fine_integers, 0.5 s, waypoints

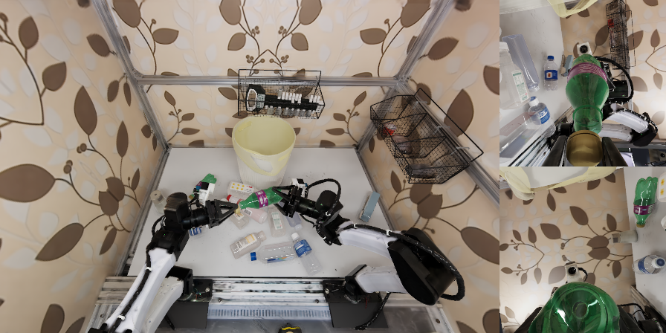R 268 -20 239, 38 92 4, -13 9 -99, 56. L 203 123 257, 36 -92 -15, -13 -21 97, 29. Camera -126 65 883, 63 0 -77, 1 -100 0
26823,-1987,23881,-14777,4167,-1912,5558,20261,12338,25657,17373,1522,4178,2865

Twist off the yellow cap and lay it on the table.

32018,-1839,30681,-14542,3362,-5233,3001,26280,17452,19636,21776,2983,4870,1387
